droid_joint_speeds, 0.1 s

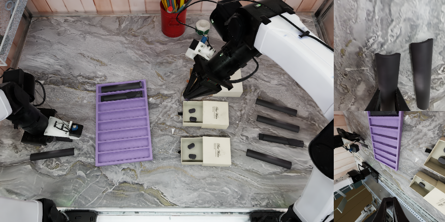R joints 24 114 104 -79 -44 14, 298 -40 184, -29 64 -71, 6 -73 -68, 11. L joints 13 93 50 -48 0 108, 244 359 22, -2 0 -100, -100 9 2, 20. Camera 29 8 693, 40 1 -92, 0 -100 -1

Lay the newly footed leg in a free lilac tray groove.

[0.03, -0.03, -0.04, 0.01, 0.04, 0.04, 1.00, -0.16, -0.18, 0.27, -0.44, 0.18, -0.20, 1.00]
